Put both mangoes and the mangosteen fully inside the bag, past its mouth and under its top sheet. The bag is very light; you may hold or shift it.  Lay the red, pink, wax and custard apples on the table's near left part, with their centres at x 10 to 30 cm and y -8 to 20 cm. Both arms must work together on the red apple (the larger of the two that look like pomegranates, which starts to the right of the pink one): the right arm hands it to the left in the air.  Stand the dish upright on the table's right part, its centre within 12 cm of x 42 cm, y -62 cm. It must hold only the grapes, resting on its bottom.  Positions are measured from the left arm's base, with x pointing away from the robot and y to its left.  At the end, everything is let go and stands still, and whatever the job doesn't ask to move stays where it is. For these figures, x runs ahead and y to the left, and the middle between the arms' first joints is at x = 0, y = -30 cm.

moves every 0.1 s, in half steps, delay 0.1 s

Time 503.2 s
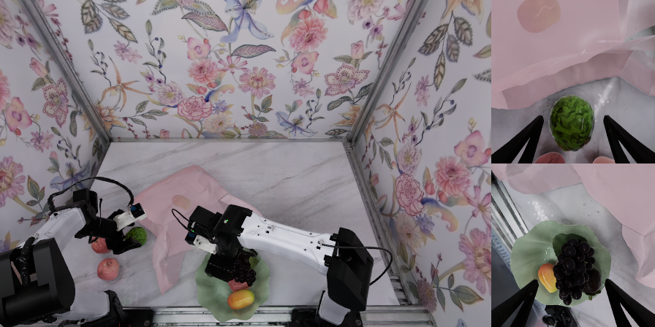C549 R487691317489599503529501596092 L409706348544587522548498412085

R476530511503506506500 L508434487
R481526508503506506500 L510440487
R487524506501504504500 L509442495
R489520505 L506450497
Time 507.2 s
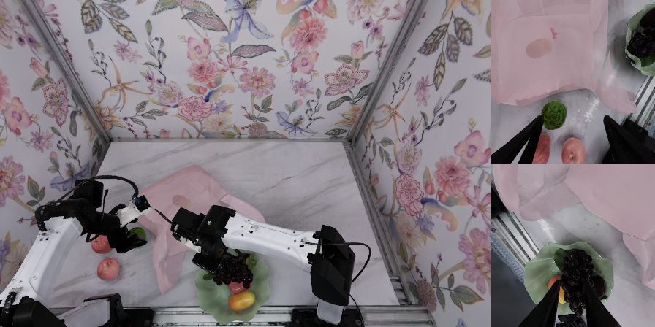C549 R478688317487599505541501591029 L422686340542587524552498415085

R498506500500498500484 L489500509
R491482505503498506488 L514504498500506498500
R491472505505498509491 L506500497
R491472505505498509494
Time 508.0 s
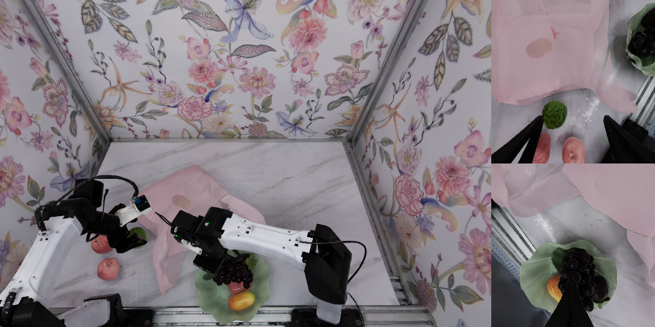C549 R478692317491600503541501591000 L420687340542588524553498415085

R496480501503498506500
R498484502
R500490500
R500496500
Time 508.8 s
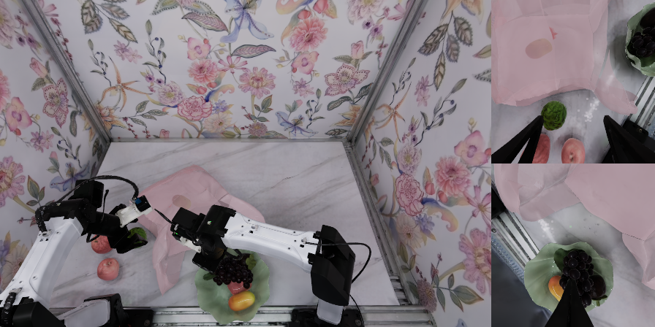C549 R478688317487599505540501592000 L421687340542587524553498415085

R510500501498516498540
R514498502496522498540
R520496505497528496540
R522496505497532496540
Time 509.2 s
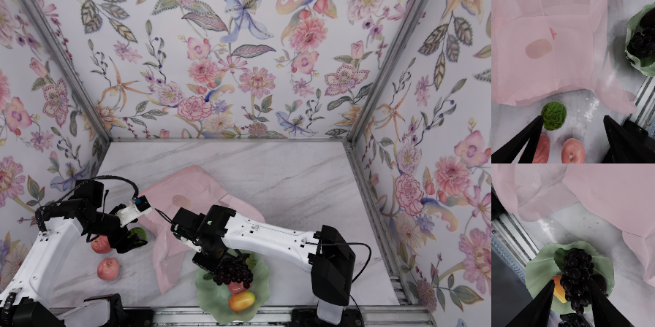C549 R478688317488599505544501590057 L421687340542587524552498415085

R524496505497534496528
R517514506499532496512
R515536508498528498500
R511552509499522496500
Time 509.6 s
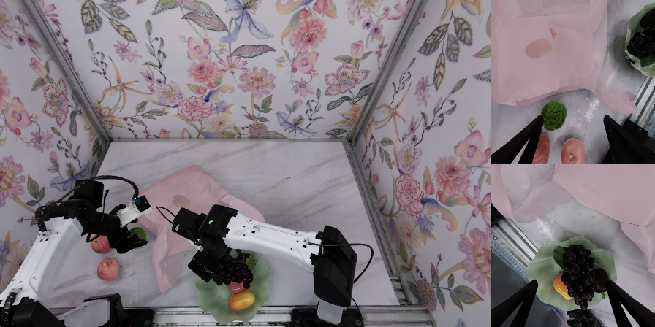C549 R480688317489599505554501584093 L421687340542587524552498415085

R507558511498516498500
R498548514500512500500
R496544514500510500500
R496542512500508498500
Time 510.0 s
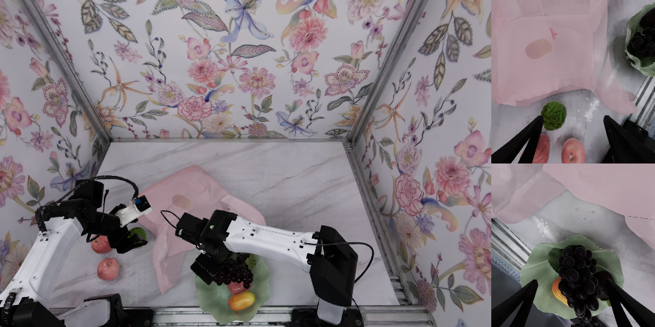C549 R481694317490599505557501582093 L421687340542587524552498415085

R498542512500508498500
R501544510499508496500
R503546510499508496500
R503548510499508494500
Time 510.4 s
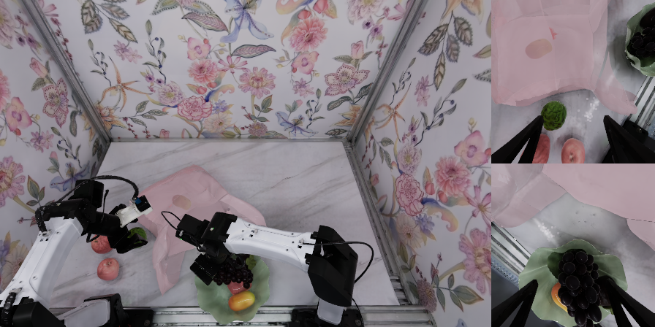C549 R480696317488599506558502582093 L421687340542587524552498415085

R505546509497508494500
R507542509497508494492
R507536509497508494492
R507534507497508494484
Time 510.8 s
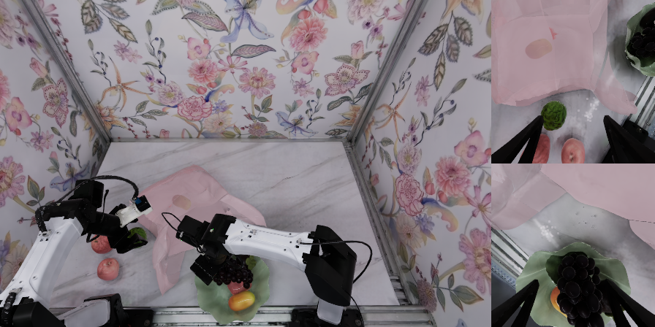C549 R479698318488599506558502582088 L421687340542587524552498415085

R507532507497508494484
R509532505497506492484
R509528505497506494484
R506516503499504496484
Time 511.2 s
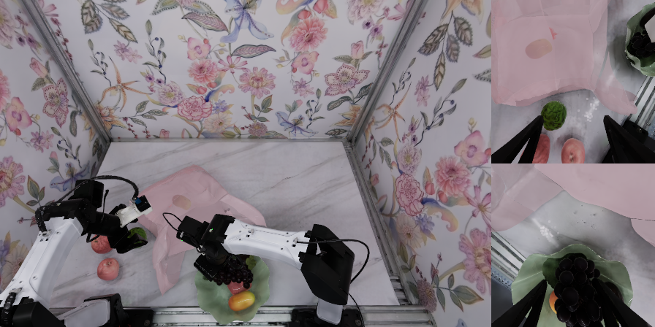C549 R480700318490599506559501581065 L421687340542587524552498415085

R502506500500502498484
R501504496498500500484
R499502496498500500484
R499502496498498500484
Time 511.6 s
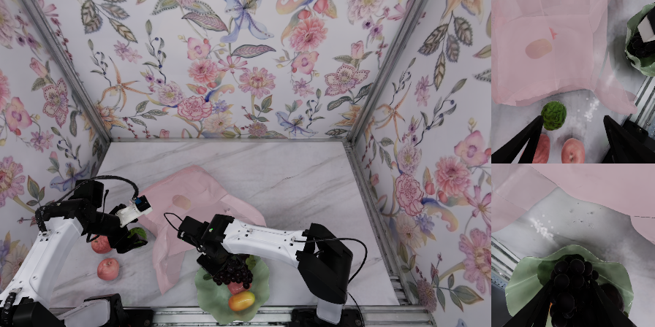C549 R480701319491599506561501580050 L421687340543587524552498415085

R501502496498498500492
R501502496500498500492
R500502498500500498492
hold
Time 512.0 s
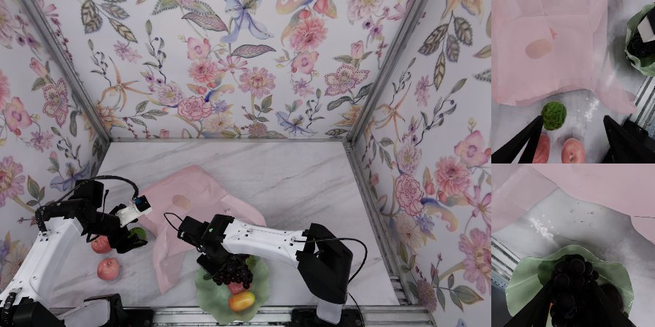C549 R480701319491599506561501579050 L421687340543587524552498415085

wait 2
R502502500500500500535
R502502500498500500535
R502500498500500500522
R498494500
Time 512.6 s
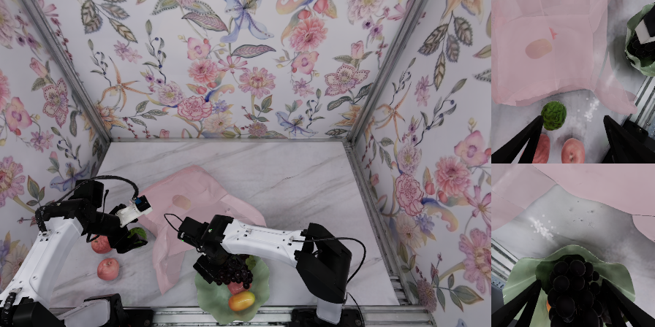C549 R480702319492600505561501579084 L421687340543587524552498415085

R498492500
R500492502
R504494501
R510494497
R515494496
R512488498
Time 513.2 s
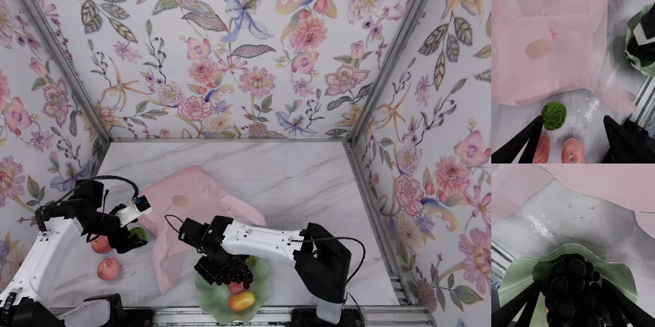C549 R482704318494600505561500579084 L421687340543587524552498415085

R504482501503498506500
R498482504503498506500
R496484503503498506500
R496486503501500506500
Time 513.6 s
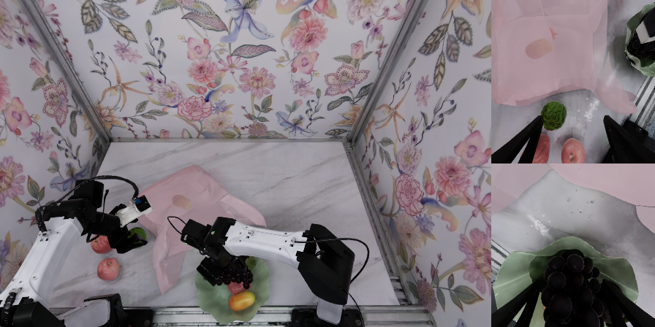C549 R483704318494600505561500579084 L421687340543587524552498415085

R496486503501500506500
R498486504503498506500
R498486504
R498490504
R500496502
hold
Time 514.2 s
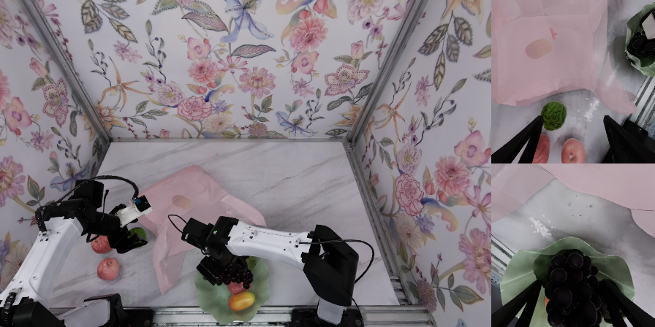C549 R483702318491599506561501579084 L421687340543587524552498415085

hold
hold
R500506500
R498512502
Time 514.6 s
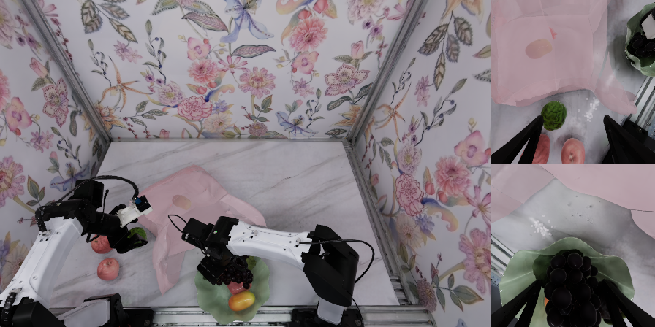C549 R483702318491599506560501580084 L421687340543587524552498415085

R498512502
R498510502498500498493
R498508500498502498493
R500508500498502498486
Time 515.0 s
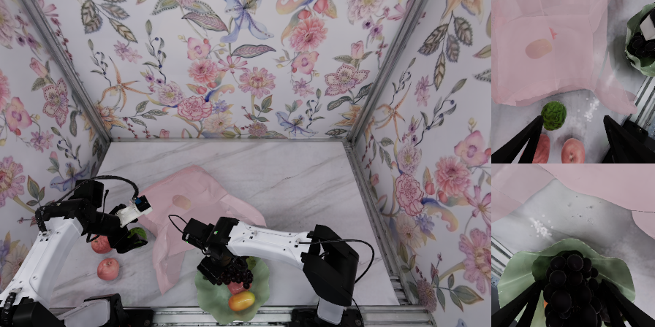C549 R483703318490599506560501580080 L421687340543587524552498415085

R500508500498502498486
R500508500498502498486
R500508500498500498486
R500508500498500498486
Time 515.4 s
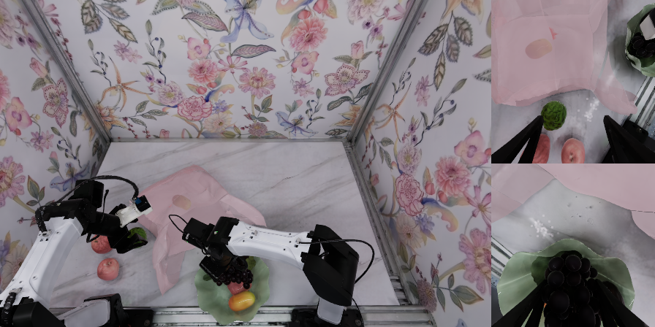C549 R483703318490599506560501580063 L421687340543587524552498415085

R500508498498500498486
R498508498498500498493
R498508500498500498493
R500506498498500498493
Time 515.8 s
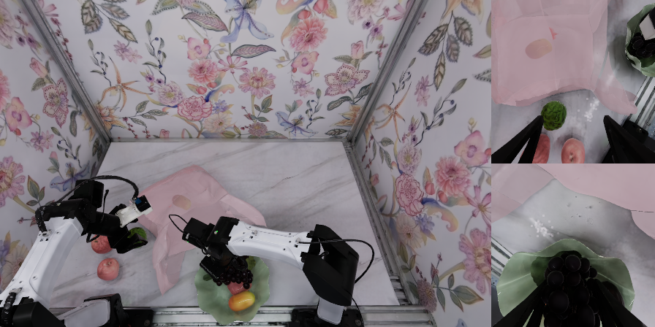C549 R483703318491599506560501580062 L421687340543587524552498415085

R500506498
R500506498
R500506498
R500506498
R500506498
R500506498
R500506498
R495490495
R489476493
R485452490500502500490
R483430488502506502490
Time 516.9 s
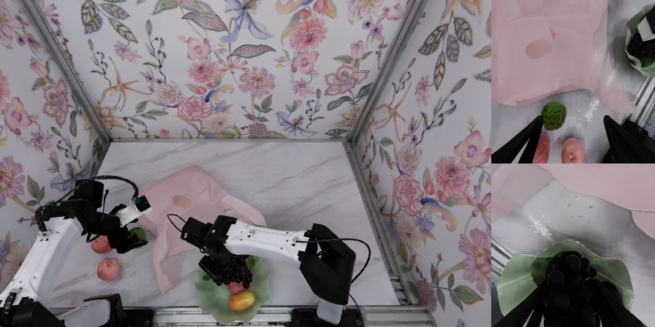C549 R482702319492600505560500580062 L421687340543587524552498415085

R483406488502512502490
R493394489502516502490
R505410491500518498490
R534422498501522496490 L514496488498494500500
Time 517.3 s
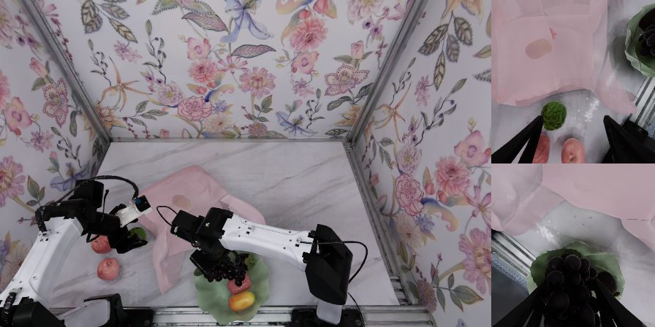C549 R477690318489599506564502577062 L421687340543587524552498415085

R558428505501528494490 L527490475496488501500
R563434510503526494490 L530490470496486501500
R574438522506526501490 L537488460494476501500
R583444529507524505490 L542492453490468503500
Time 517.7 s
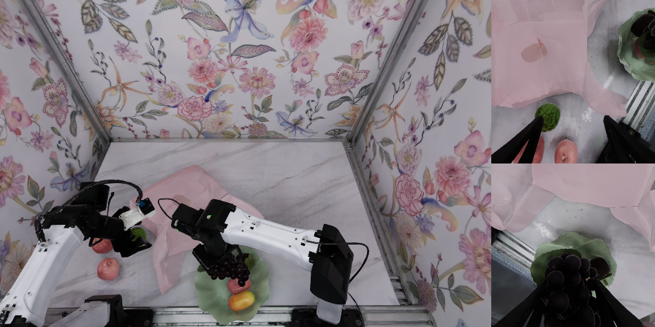C549 R482685319494600505572501570062 L426685337542587525554498416085

R595456532509524505490 L551490446488462502500
R599470531508522501490 L551488450488454502500
R593480528506520501490 L548490456486448502500
R589484530506518501490 L547492462486444502500
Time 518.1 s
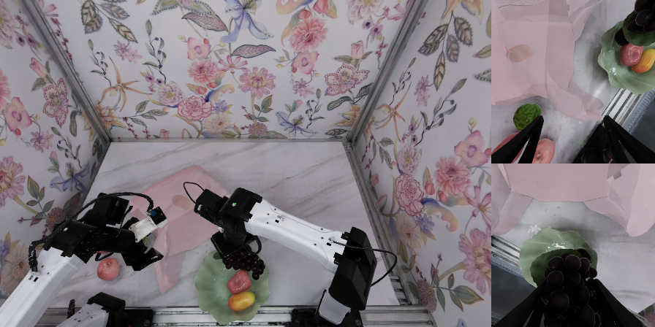C549 R495681325494600507581501559062 L437682326541588525559495420085

R566482519508510501490 L526494483490448503500
R562480518508508503490 L529488492494446501500
R566482521510508503490 L541480493498444500500
R579484526508512503490 L563472484500448500500
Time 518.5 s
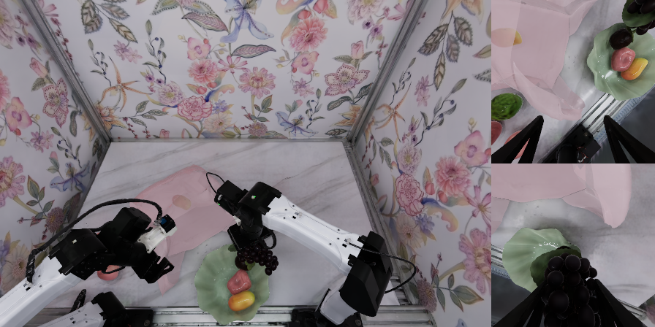C549 R505681329495600507586500551062 L444682317535591523571491430085

R562482522510508503490 L546472500502454496500
R558482520510506503490 L548472506502448496500
R562486520508506503490 L554472505503446494500
R575486526508510503490 L576468490503452494500
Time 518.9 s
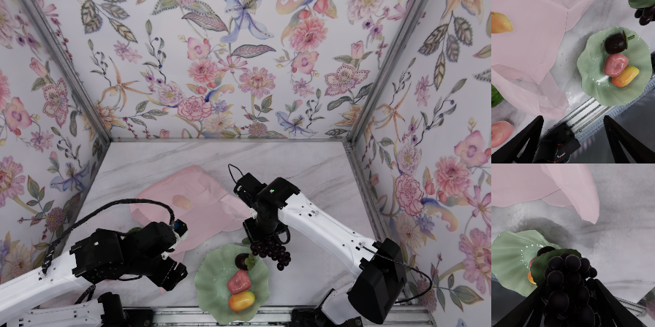C549 R516681333496600508590500544062 L453681311529593523581490442085

R560484522508508503490 L556470501505458493500
R554484517510506503490 L556476505505456495500
R558486518510506503490 L562478502505454495500
R572488523508510503490 L581470494505456491500
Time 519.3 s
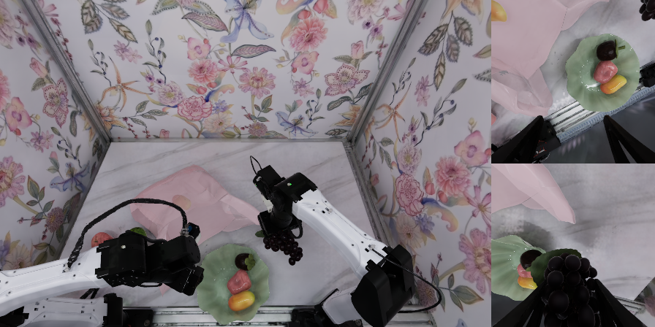C549 R526681338497600509593500536062 L463680307524594525589489455085

R558486520508506503490 L563478500505464493500
R554486519510504503490 L558484503505462493500
R556488517510504503490 L564484502505460495500
R568488523510508503490 L585484497503458494500
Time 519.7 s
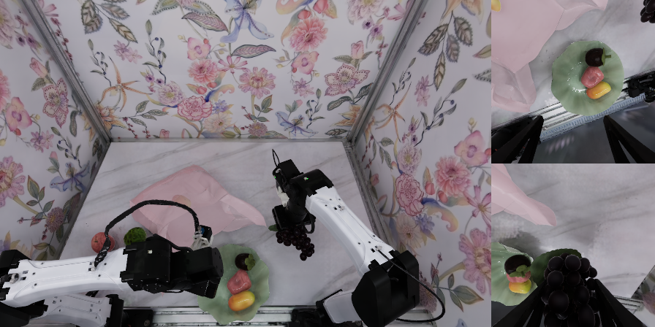C549 R536682342498600510596499528062 L474679303522594526594487469085

R566486523510510501490 L587504497501454494505
R554486521508506503490 L579520500501448492505
R535488513508500503490 L556522505503456494500
R517488506508498503490 L545530510503458492500
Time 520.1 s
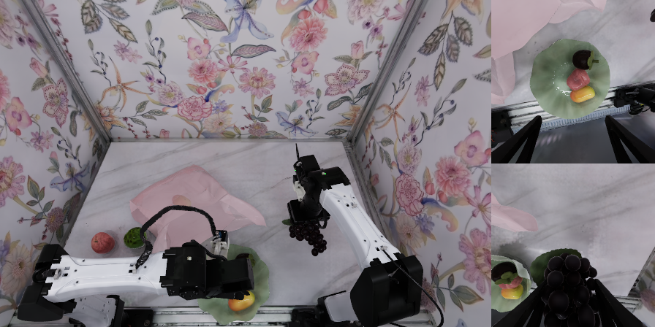C549 R547682346498599511598499520062 L487681300517595527598486487089

R502488502508494503490 L536532515505462491500
R496488499506494503490 L532534518505466491500
R496488499506496503490 L528536518505472493500
R498488500506496501490 L520530517507478495500
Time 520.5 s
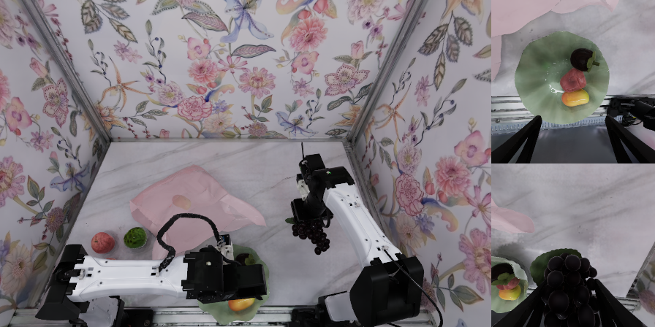C549 R549682347498599512598500520062 L492686299515595527598483504089

R498488500506496501490 L512530516506482497500
R498488500506496501490 L506528515508486499500
R498488498 L504530517508486501500
R498490500 L504528517508488501500
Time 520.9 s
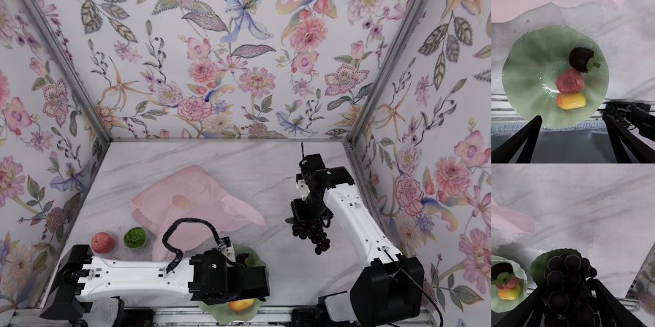C549 R549681347498599512598499521062 L494690299516595527597480511089

R498494500 L504528517508488501500
L502528516508488503500
L502526516508490503500
L502522516508492503500
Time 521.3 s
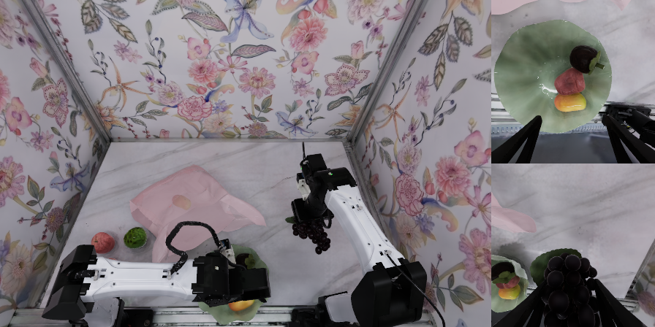C549 R549680347498599514598499522062 L494693299516595527597479515089

L500516516508494503500
L500510514508494503500
L498510514508496503500
L496510516507496505500
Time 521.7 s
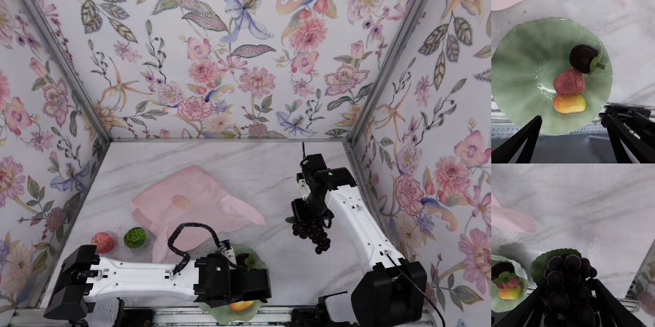C549 R549680347498599514598499522062 L495694299517595527596479516089

L496510516507496505500
L496510514507496505500
L498506512506496503500
L497502508
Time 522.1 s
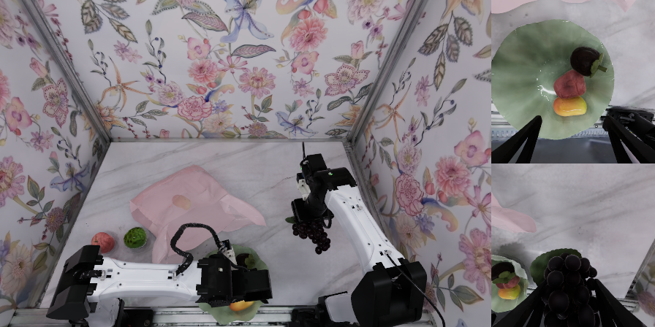C549 R549680347497599514598499522062 L495695300515594529597480516089

L498500504
hold
hold
hold
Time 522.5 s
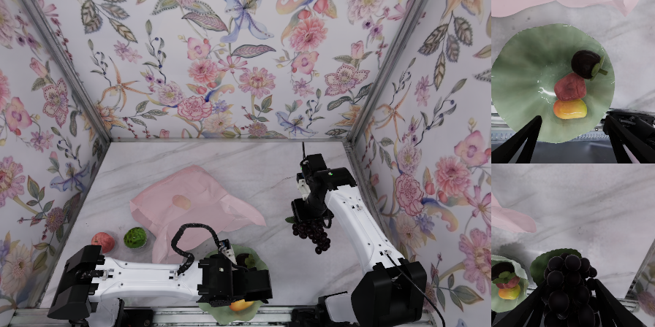C549 R549680347497599514598499522062 L495695301514594531597480517089

hold
L500506498504496501500
L501512496510492503500
L501528494517486506500
L503542494523480509500
L503560506519484507500
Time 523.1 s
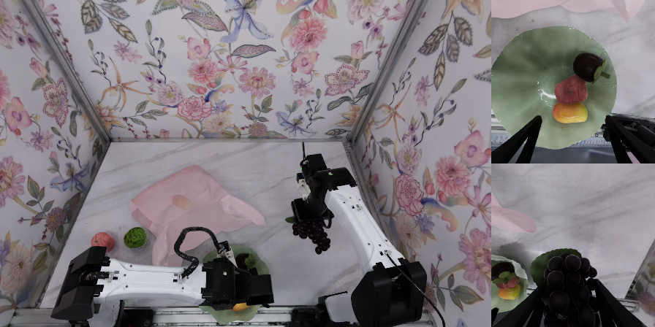C549 R549680347497599514598499522062 L495698301510593536596481521089

L501562520516486504500
L502554529510492499500
L508544529506494497500
L511536526505498495500
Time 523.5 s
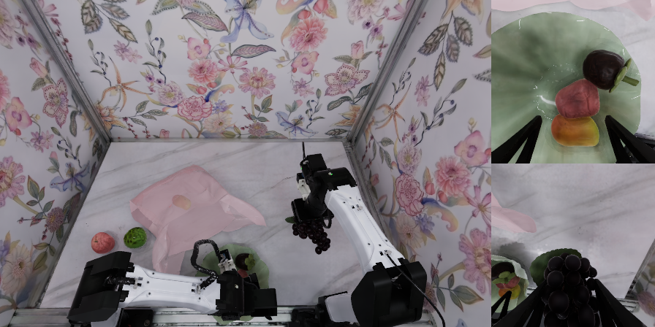C549 R549680347497599514598499522062 L494708302504590543595484525089

L512532520
L510528513
L509516509
L507514509
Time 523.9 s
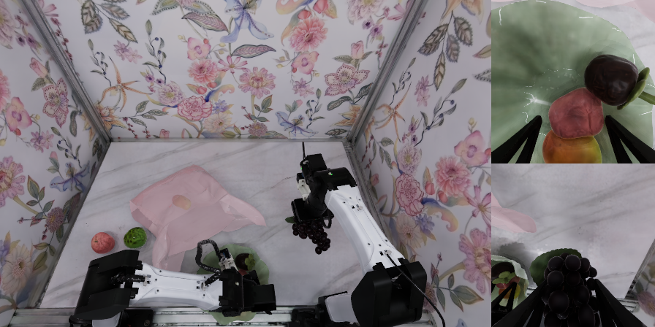C549 R549680347497599514598499522062 L495713305505590544594481528089

L505514509
L501520510501504504500
L499522510501504504500
L501522510501504504500
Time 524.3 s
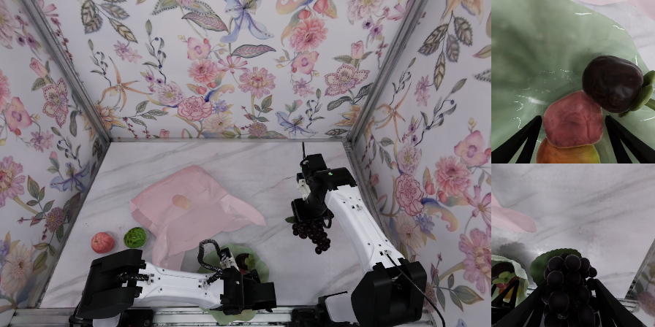C549 R549680347497599514598499522062 L496715307506590544594480528089

L501514506501506504500
L501508504501506504495
L500504502501506504495
L500504502501504504490
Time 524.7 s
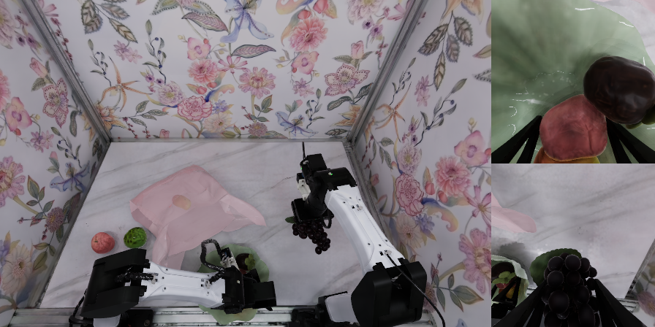C549 R549680347497599514598499522062 L496717307506589544594480528086

L498504502501504504490
L498504502501504504490
L498504500499504504490
L498502500500502502490
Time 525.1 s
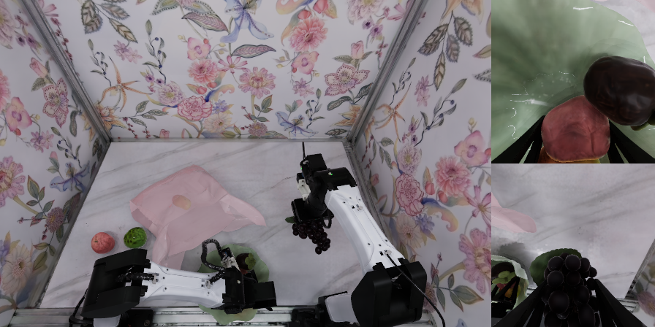C549 R549680347497599514598499522062 L496717308506589544594481527072

L498502500500502502490
L498502500500500502490
L500502500500500500490
L500502500500500500495
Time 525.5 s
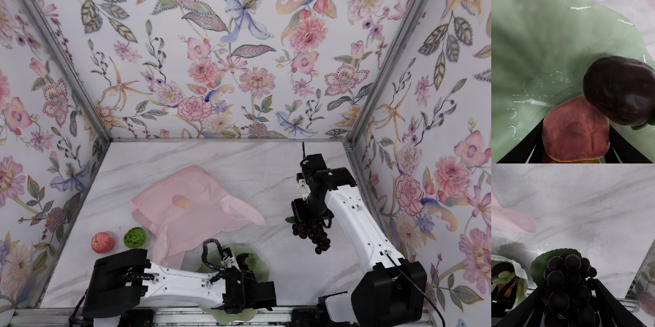C549 R549680347497599514598499522062 L496717308506589544595481526065

L500500500500500500495
L500500500500500500495
L500500500500500500505
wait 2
L506478501
L512456504
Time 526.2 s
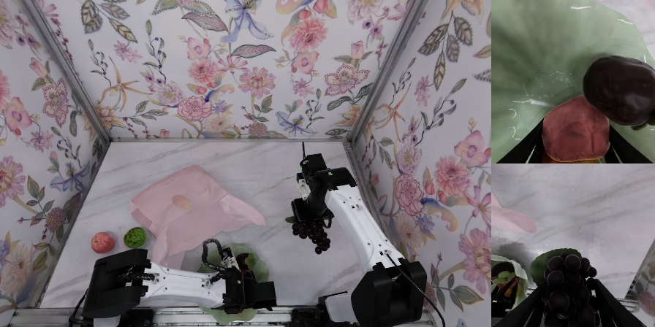C549 R549680347497599514598499522062 L496717308506589544595481526065

L516414504500506502500
L520378505502512500500
L506354501504520502500
L486338498503526504500
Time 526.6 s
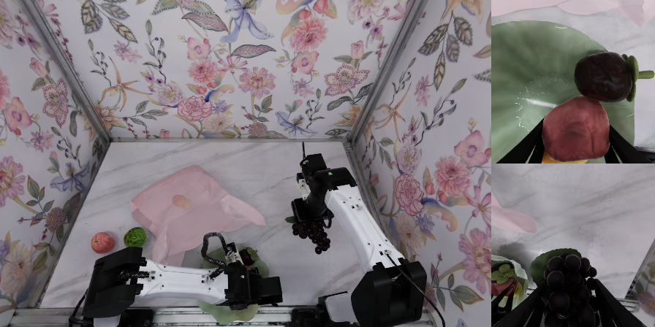C549 R549680347497599514598499522062 L499708308505589544596483523065

L442350499505532507500
L407370500507536507500
L385416501507534509500
L385454501505530509500
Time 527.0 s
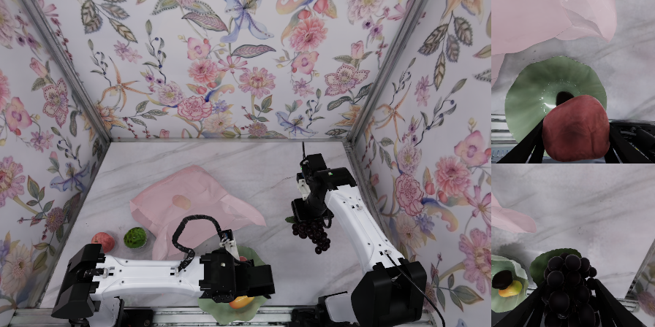C549 R549680347497599514598499522062 L491688309511589545598484508065

L399480503505526509500
L437488502503518504500
L445486503502518500500
L441486503502518496500
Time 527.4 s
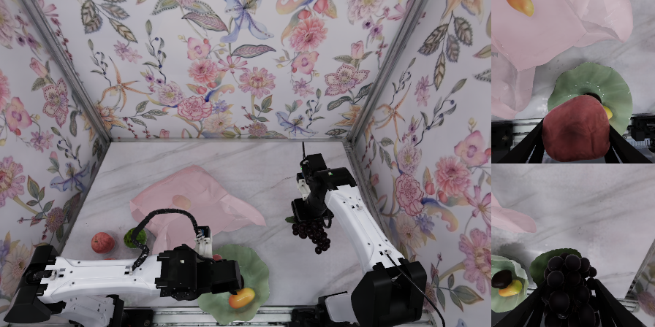C549 R549680347497599514598499522062 L475686310510589545600491497065

L421490504502520496500
L445484501503516494500
L451486502501518494500
L447494505501520496500
